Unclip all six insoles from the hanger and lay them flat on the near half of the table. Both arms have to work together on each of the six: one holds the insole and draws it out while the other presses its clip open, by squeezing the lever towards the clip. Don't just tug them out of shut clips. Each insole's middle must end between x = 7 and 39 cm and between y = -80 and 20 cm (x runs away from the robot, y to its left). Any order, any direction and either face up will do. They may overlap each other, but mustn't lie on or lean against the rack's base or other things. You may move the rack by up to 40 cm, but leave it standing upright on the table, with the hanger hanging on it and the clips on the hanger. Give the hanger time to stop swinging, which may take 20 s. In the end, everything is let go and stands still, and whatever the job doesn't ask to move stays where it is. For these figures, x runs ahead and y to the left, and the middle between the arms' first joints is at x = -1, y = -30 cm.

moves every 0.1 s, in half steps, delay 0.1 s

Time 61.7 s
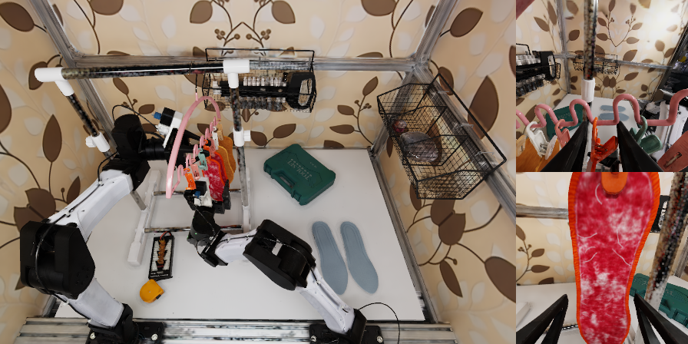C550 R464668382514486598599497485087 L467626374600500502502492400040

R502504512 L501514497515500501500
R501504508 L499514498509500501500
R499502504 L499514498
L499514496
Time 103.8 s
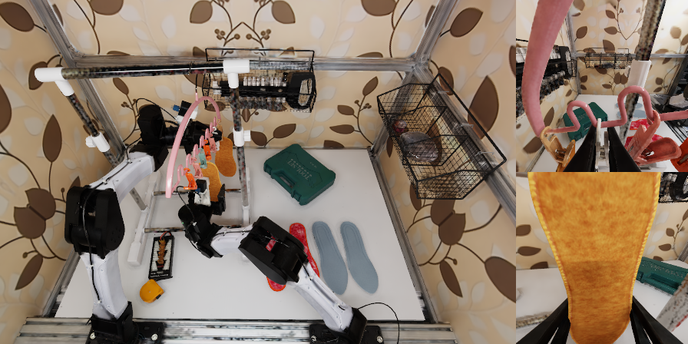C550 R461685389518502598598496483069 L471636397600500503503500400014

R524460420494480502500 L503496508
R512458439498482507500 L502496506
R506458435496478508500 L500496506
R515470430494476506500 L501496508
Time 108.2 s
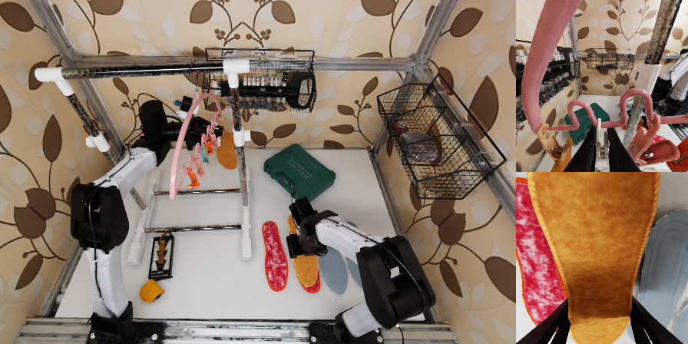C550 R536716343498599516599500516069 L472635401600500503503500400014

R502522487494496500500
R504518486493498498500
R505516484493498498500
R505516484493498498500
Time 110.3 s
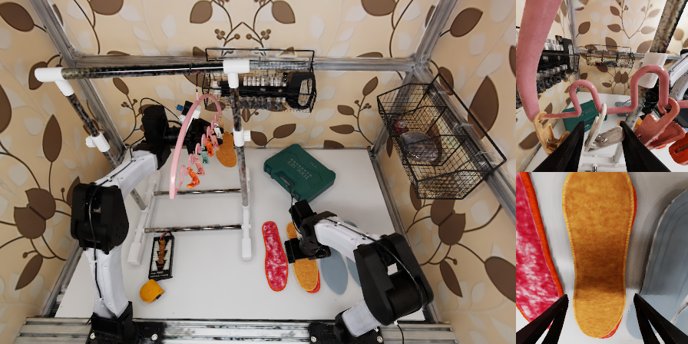C550 R537716339499599510599499517087 L472639400600501502503495400049

R475412519524504503500 L501466479510500499500
R460428519532506502500 L489470480510498499500
R451442524541510503500 L476474485508496499500
R439444531552512506500 L465484490508494499500
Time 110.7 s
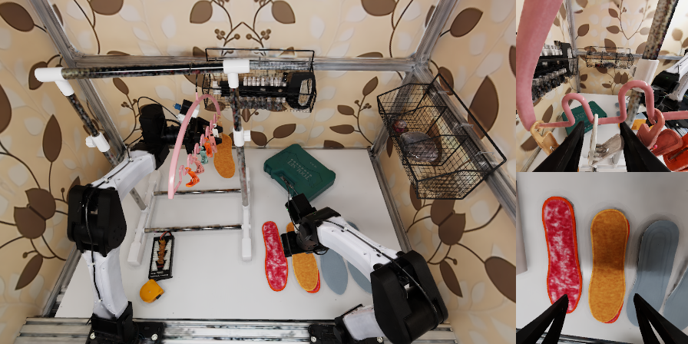C550 R531705341497598521598499519087 L472636398600501503503497400049

R435442540559514508500 L457494497506492498500
R437444546564518508500 L456500500504492499500
R437442550566520510500 L458496499504494499500
R436438555570522513500 L459490497506494500500
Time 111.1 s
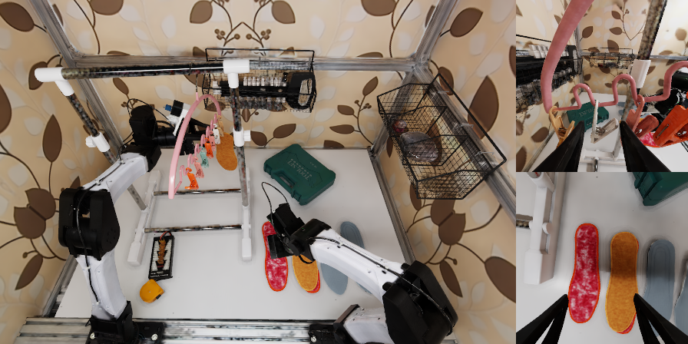C550 R521700343496590543598496519087 L465636399600501508508497400049

R433432558570522515500 L460486492506494500500
R430430561570522515500 L473486490506498500500
R426434562570524515500 L486490490
R422440564570524513500 L497502503
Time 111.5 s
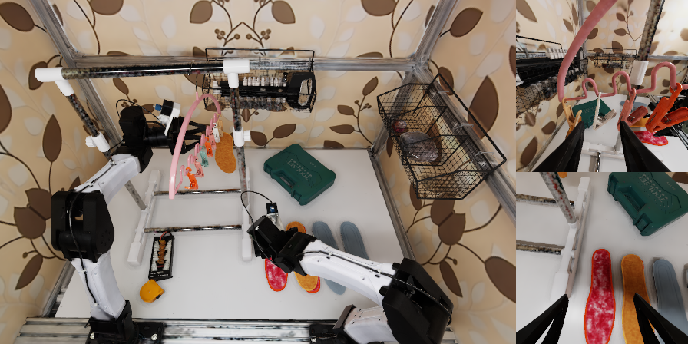C550 R510695347495575566599493515087 L460635399599500512512498401049

R419436567570524515500 L499510517
R439434558558522517500 L499510517
R433426560559522519500 L499518528
R425420560559522520500 L499530536
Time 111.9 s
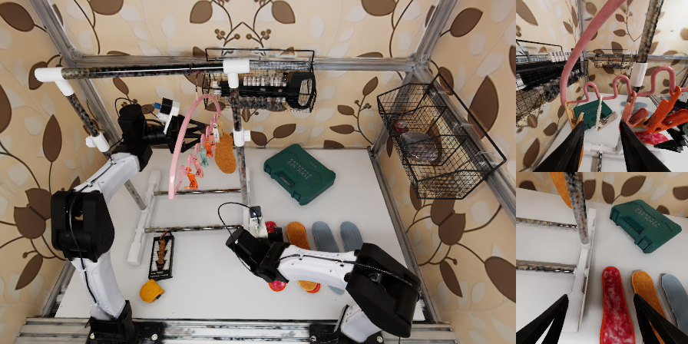C550 R500695353500558582599488508087 L460634400599500512512500401049

R428430551552518517500 L499532536
R426434550553518514500 L500532538
R426432552555520513500 L498528539
R430436548551518513500 L499524534
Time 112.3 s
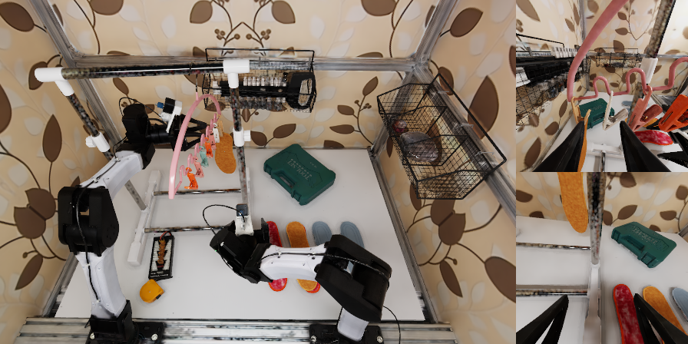C550 R490692359504541591599488501087 L460637404599500512512499401049

R426438545551518513500 L501526535
R426432545553520514500 L504530537
R431434540549518515500 L503528535
R430438536551518515500 L511526534
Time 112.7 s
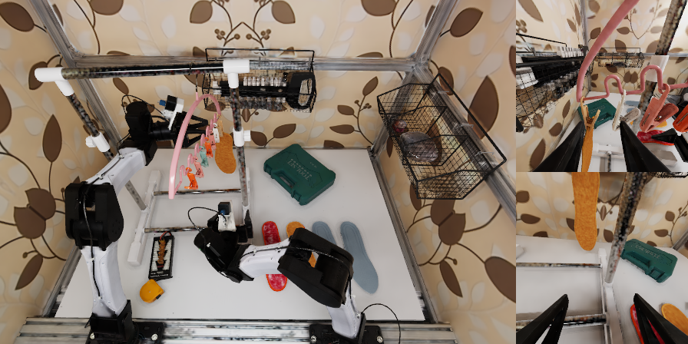C550 R478690367509522597599487494087 L460638408599500512512501401049

R430434536551518515500 L519524534
R435436534547518516500 L521522531
R456436544541516516500 L516526522494502500500
R473434557537514517500 L513528515494504500500
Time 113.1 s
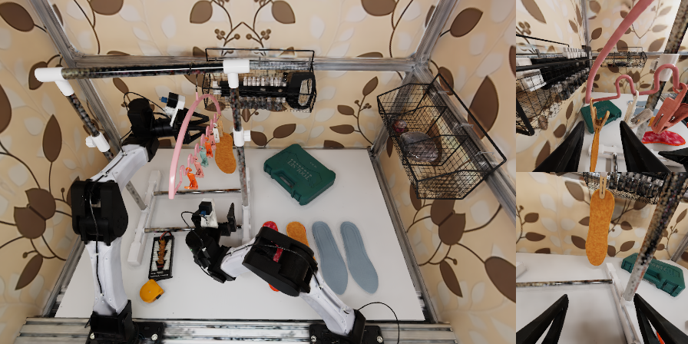C550 R466689374514502599598487487087 L461638412599500512512503401049

R478438573535512516500 L513528513494504500500
R498454585525510513500 L512526511494504500500
R515468585516506510500 L512524511494502500500
R517472585511500507500 L511524509494502500500
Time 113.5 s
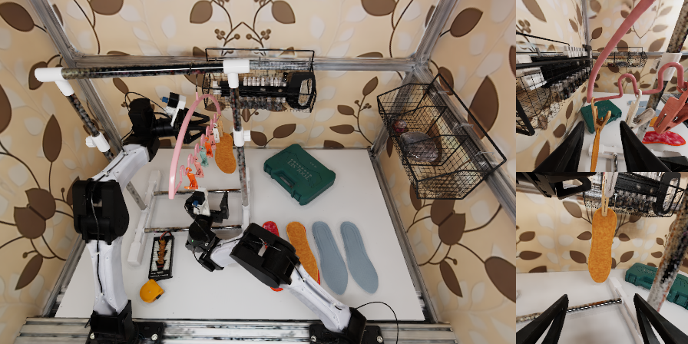C550 R463685385521490597597493479087 L461638413599500512512502401049

R505476561509496508500 L509522510
R497488562506494506500 L506514506
R496500558504492505500 L501504502
R494500559504492505500 L500494500
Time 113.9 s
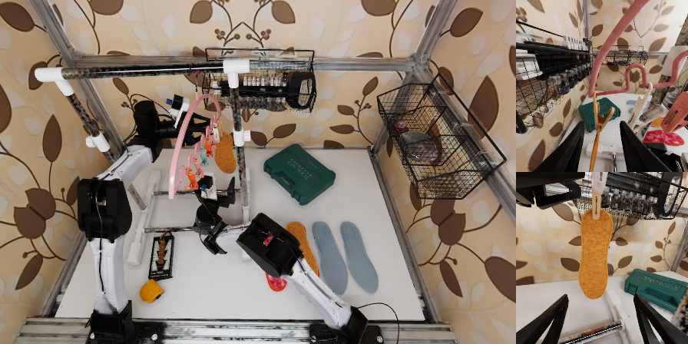C550 R467682397523488596597494476087 L462642414599500511511499401049

R495498554504492507500 L499492498
R496496546504494507500 L499494498
R495496535504494507500 L499496498
R492496528504494507500 L499496498
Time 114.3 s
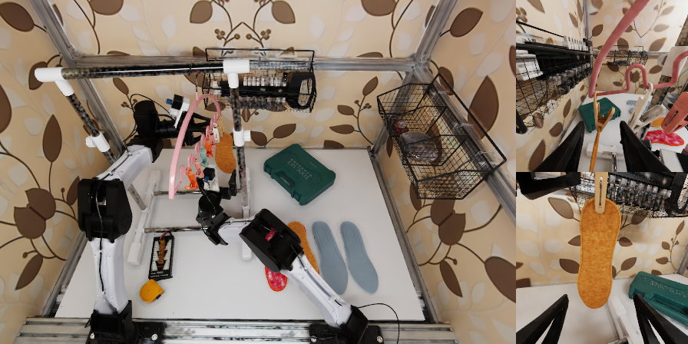C550 R468682405522488597597493477087 L462642414599500511511499401049

R491494524505496509500 L499496498
R492492521505496509500 L499496498
R495492523505496509500 L499496498
R499492523505498509500 L499496498
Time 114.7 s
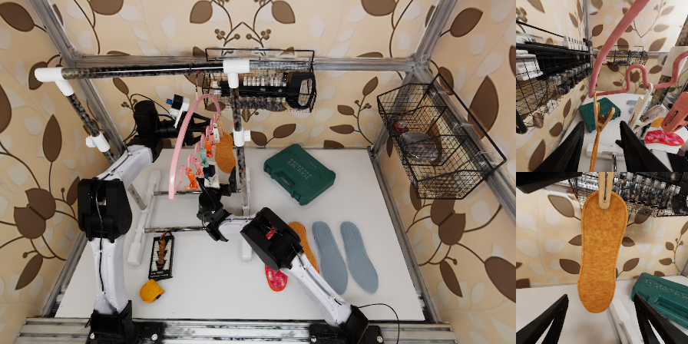C550 R468683409521488597597493478087 L462642414599500511511499401049

R499492523505498509500 L499496498
R497494518505498509500 L499496498
R495494510505496509500
R493492504505496509500
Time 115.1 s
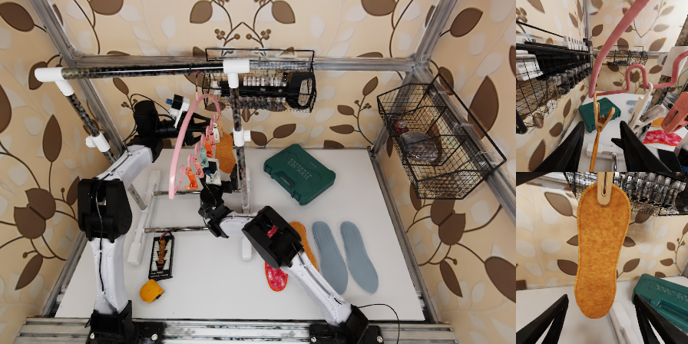C550 R469683411521488597597492478087 L462642414599500511511499401049

R492490503506496511500
R494490502506498511500
R494490502508498510500
R494490502507498508500
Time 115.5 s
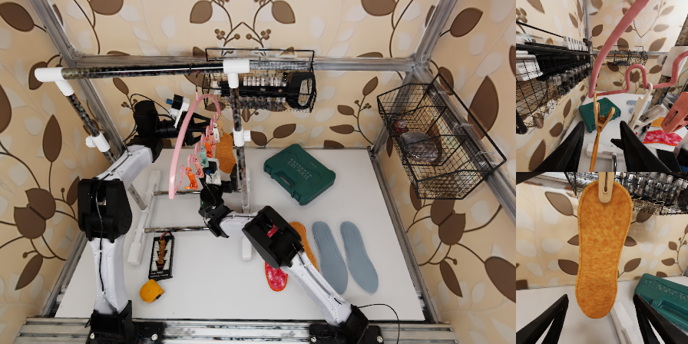C550 R468683412520488597598493479087 L462642414599500511511499401049

R496492501504498507500
R500494500504500505500
R500492500
R500494500
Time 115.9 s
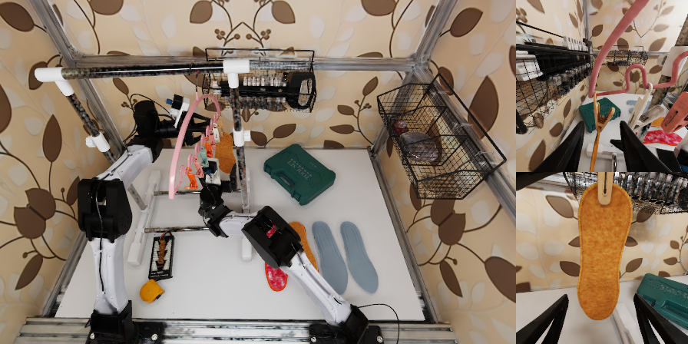C550 R468682412520487597598496480087 L462642414599500511511499401049

hold
hold
hold
hold
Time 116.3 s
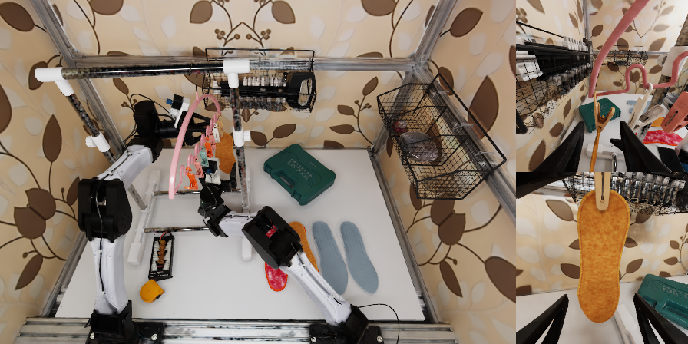C550 R468682412520486597598498479087 L462642414599500511511499401049

hold
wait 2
R501500510 L510496499500506500500
R502500520 L518494498500512500500
R503502535 L529496499502512499500
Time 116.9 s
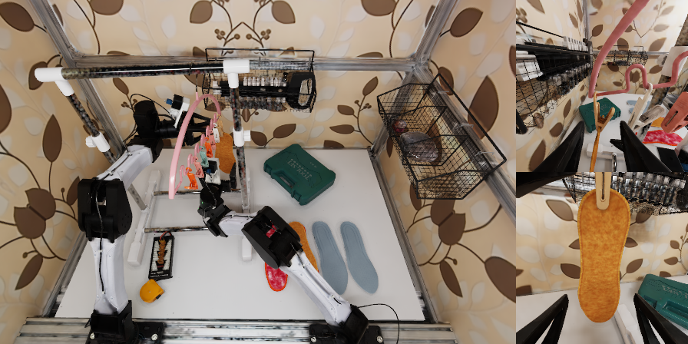C550 R468681413520486597598499479087 L462641414599500511511500401049

R506506542 L539508502498510501500
R503510535496498495500 L532532506492506501500
R502512531494498496500 L528542514488504502500
R498512526494496496500 L521544518488502502500
